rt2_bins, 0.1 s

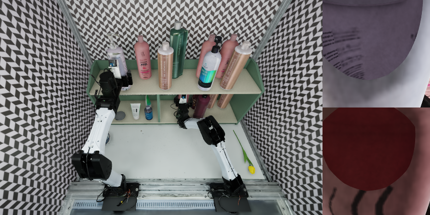R 600 -103 160, 96 -26 10, -26 -96 4, 93. L 497 293 461, 100 -1 -3, -1 -100 -1, 94. Camera -110 65 899, 63 1 -78, 0 -100 -1

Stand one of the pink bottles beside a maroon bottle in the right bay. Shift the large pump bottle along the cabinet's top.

0 128 128 128 127 128 127 0 128 128 126 128 130 128 0
